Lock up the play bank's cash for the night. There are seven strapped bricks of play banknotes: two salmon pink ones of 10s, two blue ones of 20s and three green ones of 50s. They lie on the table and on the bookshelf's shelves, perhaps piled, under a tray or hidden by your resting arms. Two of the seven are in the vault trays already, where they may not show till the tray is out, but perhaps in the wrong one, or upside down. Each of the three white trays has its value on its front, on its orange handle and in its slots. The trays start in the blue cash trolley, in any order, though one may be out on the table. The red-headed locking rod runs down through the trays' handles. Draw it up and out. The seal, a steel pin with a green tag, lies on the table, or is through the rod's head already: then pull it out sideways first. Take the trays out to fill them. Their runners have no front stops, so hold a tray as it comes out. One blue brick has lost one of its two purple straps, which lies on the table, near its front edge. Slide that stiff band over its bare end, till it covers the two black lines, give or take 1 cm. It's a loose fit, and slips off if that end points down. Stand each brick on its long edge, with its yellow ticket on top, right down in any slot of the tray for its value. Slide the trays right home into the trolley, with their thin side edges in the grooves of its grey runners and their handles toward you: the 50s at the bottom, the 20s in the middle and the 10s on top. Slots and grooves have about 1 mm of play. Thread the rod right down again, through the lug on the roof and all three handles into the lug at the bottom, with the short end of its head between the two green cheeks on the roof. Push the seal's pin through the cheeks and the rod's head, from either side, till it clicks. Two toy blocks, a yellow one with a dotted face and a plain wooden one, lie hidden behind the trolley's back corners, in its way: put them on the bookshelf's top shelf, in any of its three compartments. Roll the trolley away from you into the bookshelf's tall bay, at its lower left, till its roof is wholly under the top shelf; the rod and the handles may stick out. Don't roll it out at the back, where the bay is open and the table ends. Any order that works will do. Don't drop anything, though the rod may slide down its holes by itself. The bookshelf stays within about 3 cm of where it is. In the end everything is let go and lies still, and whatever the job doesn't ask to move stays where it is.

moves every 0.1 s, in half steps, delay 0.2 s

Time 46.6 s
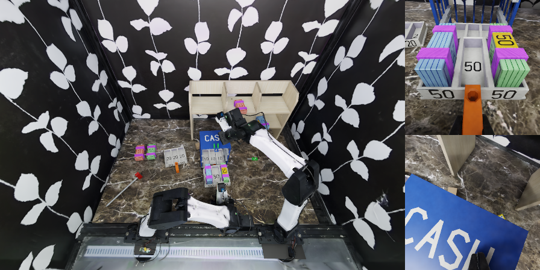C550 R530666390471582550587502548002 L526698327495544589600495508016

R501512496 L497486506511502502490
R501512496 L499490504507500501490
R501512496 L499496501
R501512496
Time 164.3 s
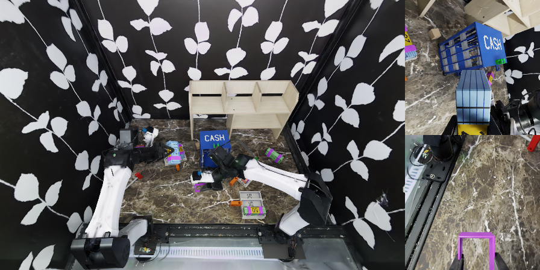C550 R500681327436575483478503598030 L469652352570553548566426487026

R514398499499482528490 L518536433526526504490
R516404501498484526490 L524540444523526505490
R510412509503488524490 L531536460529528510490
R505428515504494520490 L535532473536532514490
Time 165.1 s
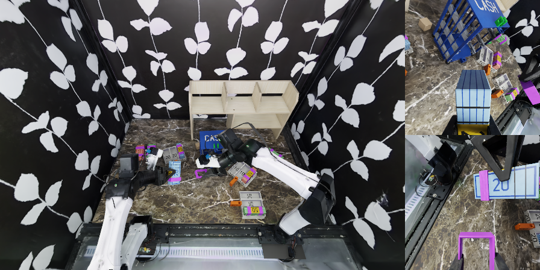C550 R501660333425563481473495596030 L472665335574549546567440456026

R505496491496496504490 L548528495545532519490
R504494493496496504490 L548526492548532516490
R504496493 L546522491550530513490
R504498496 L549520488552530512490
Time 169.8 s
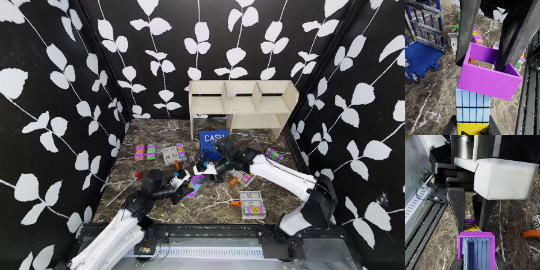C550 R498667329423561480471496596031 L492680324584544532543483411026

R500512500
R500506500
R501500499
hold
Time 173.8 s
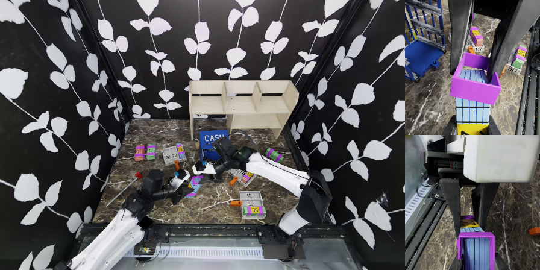C550 R498671331425562477471501596031 L492680324584544532543483412026

R517452502508496510490 L496510496494500503490
R517452496509496511490 L494518492492500506490
R510464492511498512490 L494518492492500506490
R499468480511494515490 L494516495493500505490
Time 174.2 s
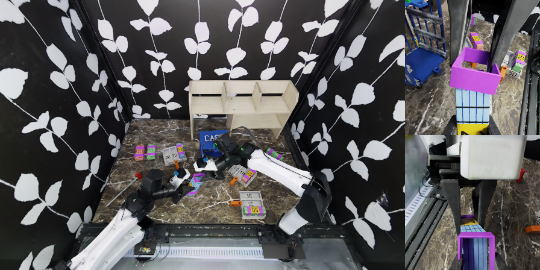C550 R500667333426564478472501596031 L493678324585542533543485411026

R480464450507484522490 L494518497493498505490
R472464442506482527490 L496518499493498505490
R467460441504480528490 L496514499494498503490
R467452444503480530490 L496512502
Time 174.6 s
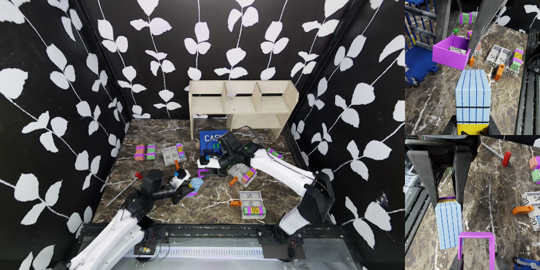C550 R504671338428569488481497598031 L493679323585542532542484411026

R469446448503478530490 L497510503
R470444446501478528490 L499508501
R472444445501476528490 L499508501
R473446443500476527490 L499506501
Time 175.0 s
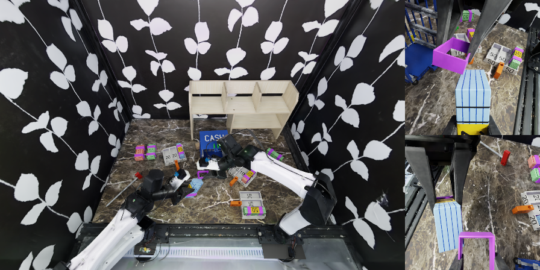C550 R503672338428569490483495598031 L492679323585543531542483411026

R474446442500476527490 L499506501
R478450447497476524490 L499506501
R482462460494480522490 L499506501
R489478471492484515490 L499504501
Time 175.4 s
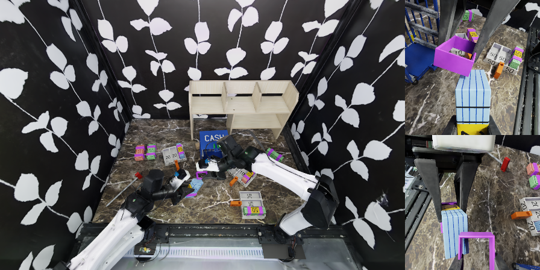C550 R502669335425566490480491598031 L492680323585544531542483411026

R492488476491488510490
R496492480493490507490
R496496486494492503490
R500498492
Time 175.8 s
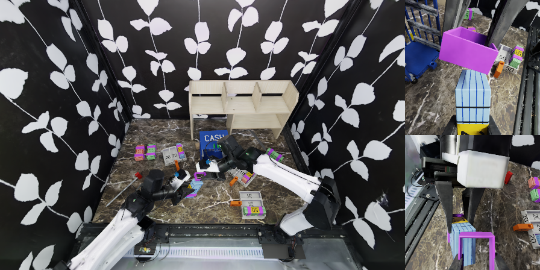C550 R500665332422561486476491597031 L492680323584544531542482411026

hold
hold
hold
hold
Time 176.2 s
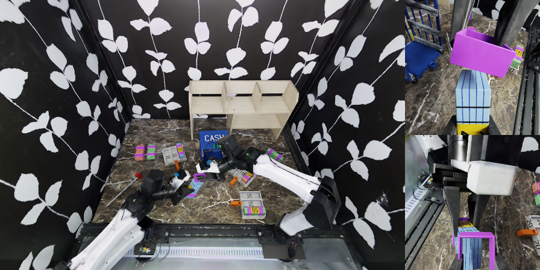C550 R500665330421559482473492596031 L492680323584544531542482411026

hold
R499500504
R497498506
R497498506
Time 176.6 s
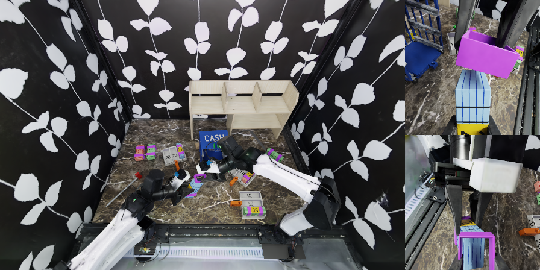C550 R501665330422559482472494596031 L492680323584544531542482411026

R497500506
R499504504
R499506504
R500506503
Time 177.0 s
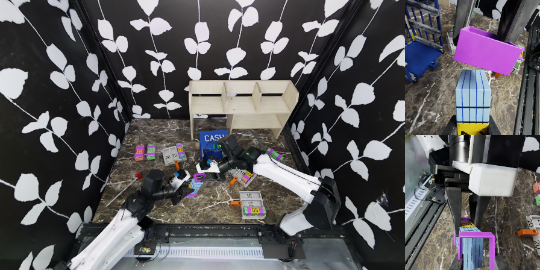C550 R500664330421559482472493596031 L492680323584544531542482411026

R500504503
hold
hold
R497508497
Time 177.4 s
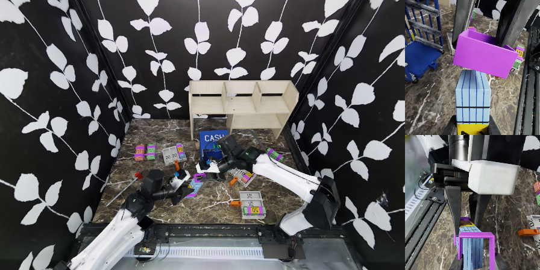C550 R500665330422559482472493596031 L492680323584544531542483411026

R494514495499500499490
R494514495
R493520493496498496490
R494524492494498495490
R494522492496498496490
R494518489496498496490
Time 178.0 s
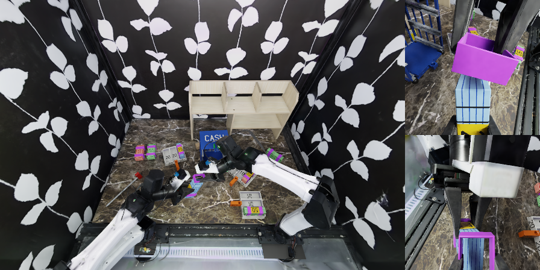C550 R499666330422560481472493596031 L492680323584544531542483411026

R494518489496498496490
R494518492
R496514496
R499508499
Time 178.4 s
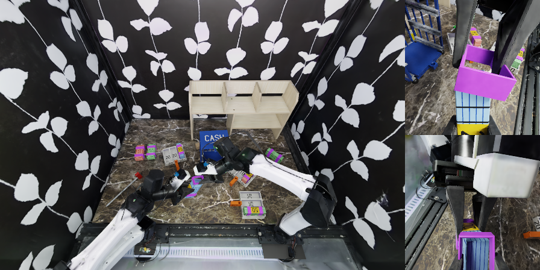C550 R498667329423560479470495595031 L492680323584544531542483411026

R500506497
R500504497
R500506497
R500506497
R500504497
R501506499
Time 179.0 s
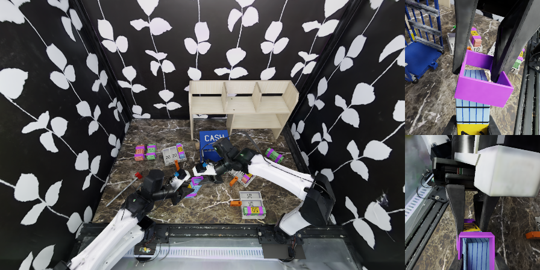C550 R498669329424561478470496595031 L492680323584544531542483411026

R501506499
R501506499
R501504499
hold
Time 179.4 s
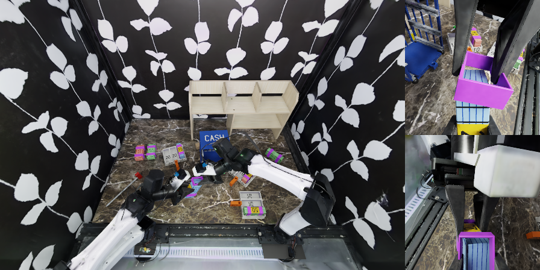C550 R497669329424561478470496595031 L492680323584544531542483411026

hold
R503504503
R505508507499502499490
R506510511
R508514515498504496490
R508516515497504494490
R509520519495504493490
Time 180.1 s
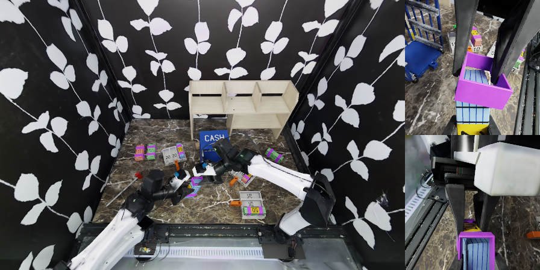C550 R497669329424561478470497595031 L492681323584544531542482411026

R509518517497504494490
R508512512
R506506508 L503496500
R506506508 L503496500
